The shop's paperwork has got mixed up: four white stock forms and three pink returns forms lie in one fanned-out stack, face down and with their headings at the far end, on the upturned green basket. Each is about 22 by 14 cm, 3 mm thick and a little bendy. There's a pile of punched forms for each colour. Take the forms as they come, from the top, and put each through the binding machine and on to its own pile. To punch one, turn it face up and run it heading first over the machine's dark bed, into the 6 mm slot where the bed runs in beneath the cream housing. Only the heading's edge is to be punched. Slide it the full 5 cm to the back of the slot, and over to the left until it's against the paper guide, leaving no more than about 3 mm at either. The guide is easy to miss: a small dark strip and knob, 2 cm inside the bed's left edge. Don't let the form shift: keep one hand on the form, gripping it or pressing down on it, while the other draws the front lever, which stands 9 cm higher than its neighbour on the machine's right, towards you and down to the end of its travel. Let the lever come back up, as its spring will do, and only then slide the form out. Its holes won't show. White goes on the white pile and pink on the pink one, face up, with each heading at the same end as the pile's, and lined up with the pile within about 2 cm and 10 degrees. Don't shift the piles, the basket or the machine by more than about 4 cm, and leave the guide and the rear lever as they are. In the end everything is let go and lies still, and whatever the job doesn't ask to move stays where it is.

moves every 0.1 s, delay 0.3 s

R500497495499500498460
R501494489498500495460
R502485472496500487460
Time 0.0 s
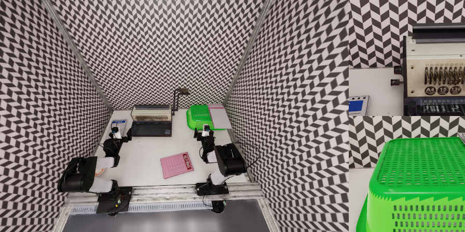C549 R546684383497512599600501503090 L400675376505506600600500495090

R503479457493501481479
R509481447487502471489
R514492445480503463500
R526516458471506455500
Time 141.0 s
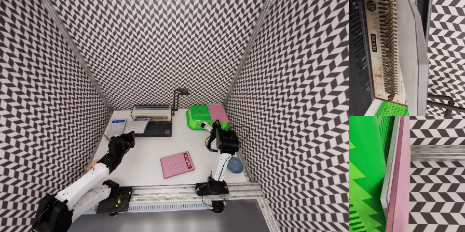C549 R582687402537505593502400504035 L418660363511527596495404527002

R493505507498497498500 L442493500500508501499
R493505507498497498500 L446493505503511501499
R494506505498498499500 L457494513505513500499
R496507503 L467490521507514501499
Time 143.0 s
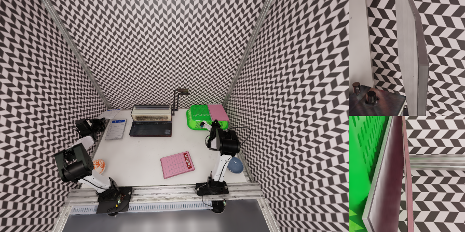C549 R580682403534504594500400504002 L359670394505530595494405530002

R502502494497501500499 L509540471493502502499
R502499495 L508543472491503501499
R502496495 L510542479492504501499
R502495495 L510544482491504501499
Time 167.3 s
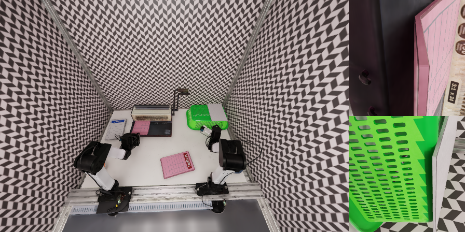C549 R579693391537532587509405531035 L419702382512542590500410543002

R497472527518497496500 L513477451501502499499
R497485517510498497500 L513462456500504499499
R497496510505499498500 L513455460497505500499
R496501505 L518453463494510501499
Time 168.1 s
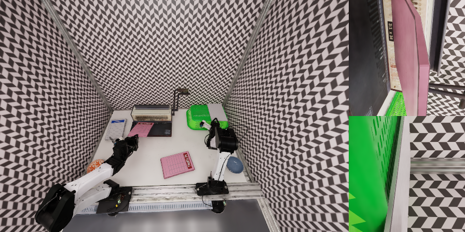C549 R579688407533505594501400505035 L429667361522525594499404526002

R495507502 L573488451494549504499
R495509501 L581496447497555502499
R495509500 L586499444500559501499
R495510499 L587500442502559499499
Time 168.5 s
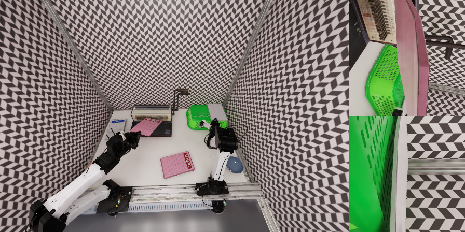C549 R580687408533504594501400504019 L442654354545528585507404528002

R495511499 L586496441504559497499
R495511499498499499482 L577488444506549494499
R496509499498499499482 L568480447507540492499
R497505499499499499495 L554484455507527492499
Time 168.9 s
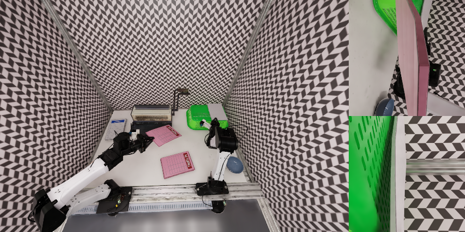C549 R579687408533504594501400504019 L469657341583534545525406524002

R498500499 L543493463505517494499
L529510473504510495499
L520524481503506496499
L509540488501503497499
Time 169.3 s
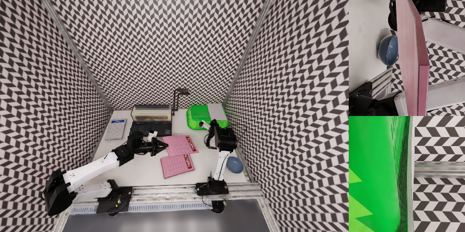C549 R579689408533506594500400506002 L486655330593530520527405513002

R500501498 L503550490
R500496497 L495547488500502499499
R501490496 L489540486501503499499
R501477495 L480535484501503501499
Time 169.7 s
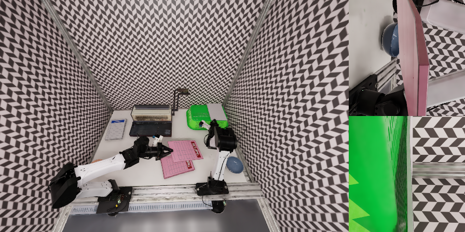C549 R578689408532505594500400506002 L491668326594530516528405511002

R501465493 L474536484501504504499
R501462493 L473542483499504507499
R502469494 L475544481499506509499
R502486496 L481542480499507508499
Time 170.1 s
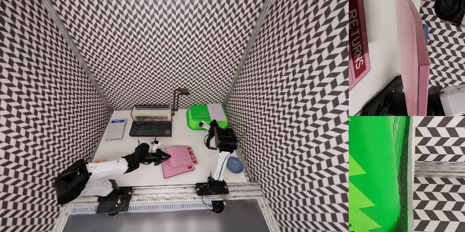C549 R578688407532506594500400507002 L487681324593534517532406513002

R502498497497500501499 L486543482498507508499
R503500498 L490539483498506506499
R503496498 L493532484499506503499
R503494499 L496520485500505500499
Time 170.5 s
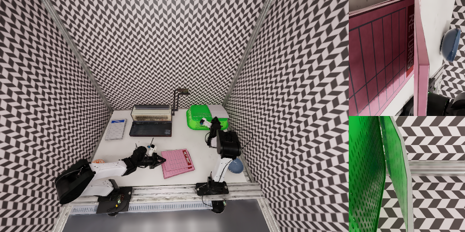C549 R578679405532504595500400504002 L479695323589543517541410515002

R502493499 L498512487500505499499
R502492499 L499505487500505498499
R501493499 L499503487500505499499
R501496500 L498504486499505499499
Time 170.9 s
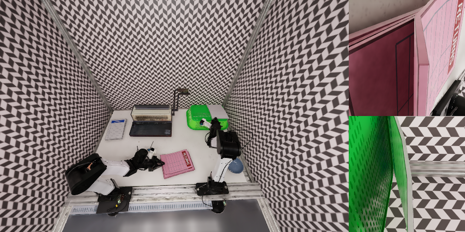C549 R578680405532506595500400507002 L476705322586549515547413516002

L497505485498504500499
L497506485497504500499
L497506485497504500499
L498504487497504500499
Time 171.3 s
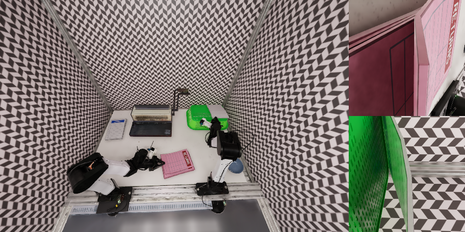C549 R577678405531505595500400506002 L477705322587547516545412514002

L500502491498503500499
L501500494
L500500496
L500500497
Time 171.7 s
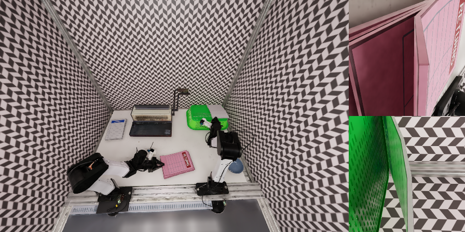C549 R578678405532506595500400506002 L476706320587548513546412515002

L500500498
hold
hold
hold
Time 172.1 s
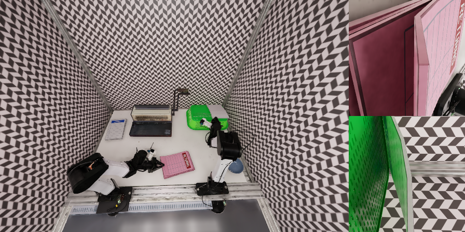C549 R578678405532506595500400506002 L476706319587548512546412515002

hold
hold
hold
hold
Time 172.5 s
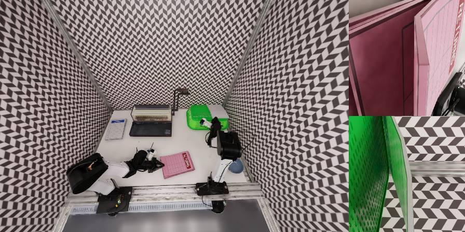C549 R578678405532506595500400506002 L476706319587548512546412515002

hold
R497495497501500501499 L501499501500500500521
R495491494501500503499 L501499501500500500521
R487478485502499508499 L501497501500500501515
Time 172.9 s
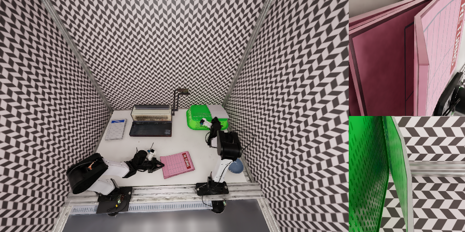C549 R578678405532506595500400506002 L476706319587548512546413515002

R481466475504498512499 L502494501
R471458467505497519499 L501492501499500508500
R464459463505496525499 L500491502497500515500
R460475463503496535499 L493488501496499522509
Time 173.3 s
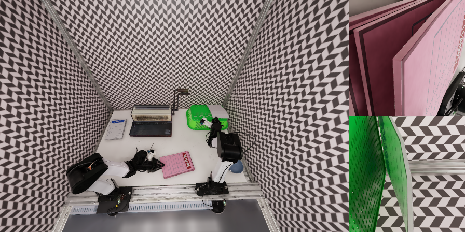C549 R577674403531505595504400504002 L475707318586549511547413516022

R459492464500495542499 L483492497494499529509
R458510467498495549499 L472489493494496525505
R458519468497495554499 L465484491495494519500
R457520468497495556499 L462471500500485507500
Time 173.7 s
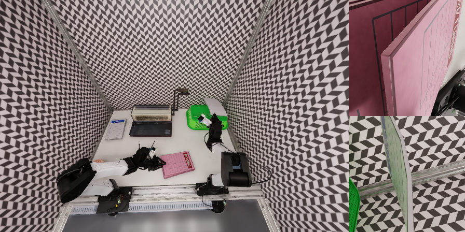C549 R564654392523497597529405491002 L477699319582557509555418516028

R458517467498496558499 L465458512505478498500
R456515468498497559499 L470451530509466493500
R454515470497498559499 L471451544511456491500
R452517473494500559499 L472453553511449490500
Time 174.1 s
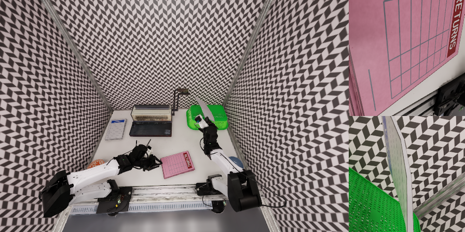C549 R548652382511504599573432494002 L470689316575565513562424520030

R451518475491502558499 L472449558513446489500
R451516476490503558499 L471440561516443486500
R450510478490504559499 L469433564519441484500
R449507480490505559499 L468434560519444484500
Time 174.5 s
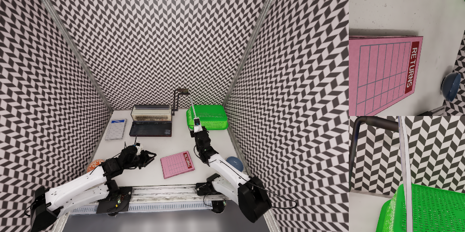C549 R526655372496510599599490505002 L462674327567554550544416532030

R448506481490505559499 L468440555518447485500
R445506483488506558499 L471453542514458488500
R442505485487507558499 L476461530512467489500
R437504488484507558499 L481471518509478492500
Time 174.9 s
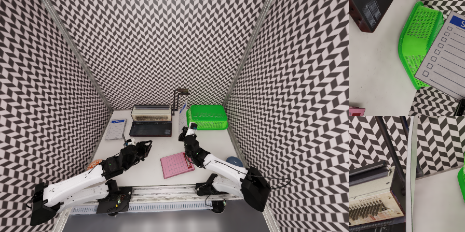C549 R508657365487515598591540506002 L457659341543538581520408533030

R434505489482507557499 L487478511507485494500
R439506491481507552499 L491485507505491496500
R443508491482506547499 L494488505504493497500
R460509493485506536499 L496490505503495498500
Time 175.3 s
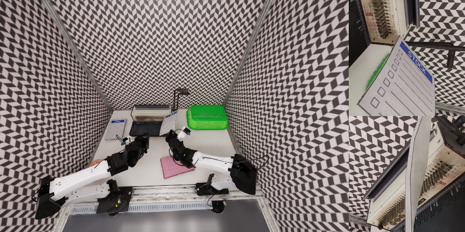C549 R482659360476520595548588494002 L452651349520528594505404528030

R473509494489505525499 L497490505503495498500
R488507496493504514499 L498492504502496498500
R495505497496503506499 L499494503502498498500
R499505498 L499497501
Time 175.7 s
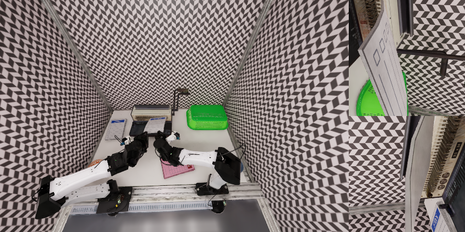C549 R466660358470522593510597480002 L451650349518527595503404527030

R499505498499502498499
R499505498500501496499
R499505498500501495499
R500505498500501495499
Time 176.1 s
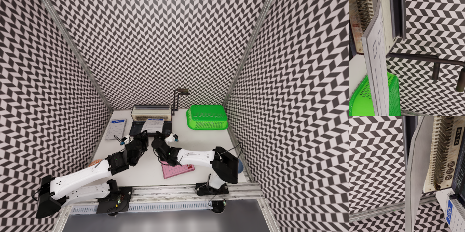C549 R464660358469523592497597475002 L451648350516524596500403524030

R501503499500501496499
R502501500
hold
hold
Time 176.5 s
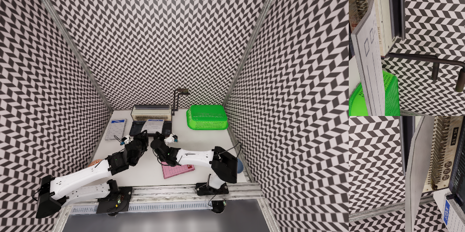C549 R464661357470524592499597475002 L451648350516524596500403524030

hold
hold
hold
hold
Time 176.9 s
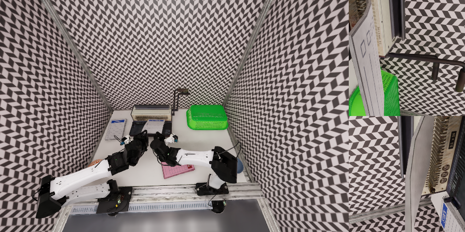C549 R464661357471524593501597475002 L451648350516524596500403524030

hold
L500502500
L500506500499500501506
L500510500499500501506
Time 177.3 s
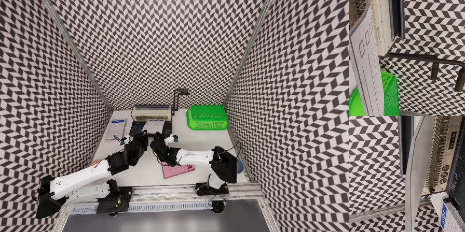C549 R464661357471524593502597475002 L451648350516524596500403524030

L501518502
L502525505
L505526512
L507524519
L509515526
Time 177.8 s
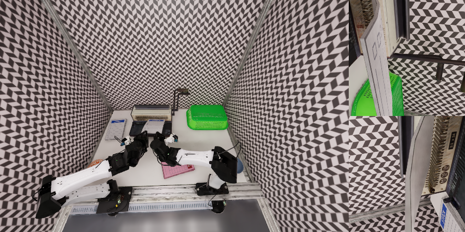C549 R464661357471524593502597475002 L450652350516525596502403525035

L511507529502501497500
L511502526502501497500
L511497521502502497500
L510492514502502497500
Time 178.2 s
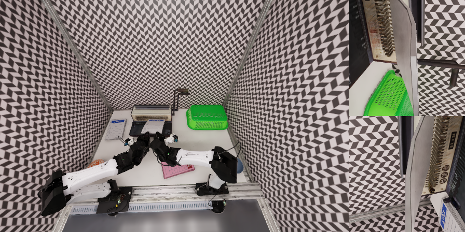C549 R464661357471524593502597475002 L451660355514527595503404527035

L508489510503501496500
L506489507503501497500
L504492505502500498500
L503493505501500498465
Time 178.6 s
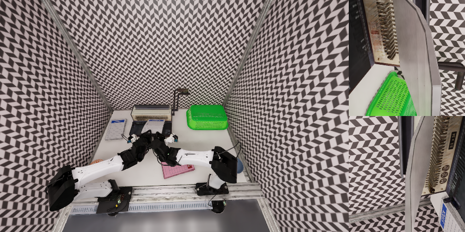C549 R464661357471524593502597475002 L453663361515527595503404527035

L502494505501499498465
L502494505501499498486
L502498503
R499502499 L501499503
